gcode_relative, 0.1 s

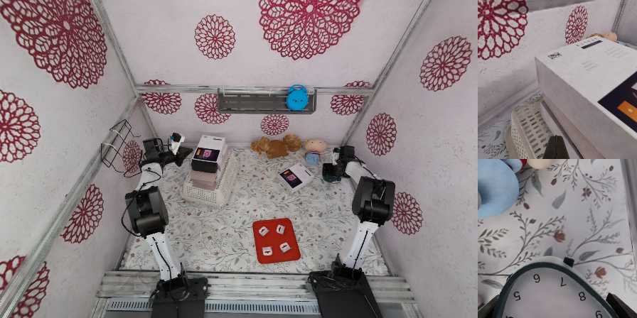R 492 -450 72, 48 -14 -87, -20 -98 5, 83. L 546 291 231, 59 -76 -28, -79 -62 2, 0. Camera -119 87 937, 65 -3 -76, -5 -100 0

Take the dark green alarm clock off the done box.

T1 G91 G1 X-2.1 Y0.6 Z-12.7 A0.2 B0.5 C0.1 S77.6
T2 G91 G1 X0.0 Y0.0 Z0.0 A0.1 B-0.1 C0.1 S0.0
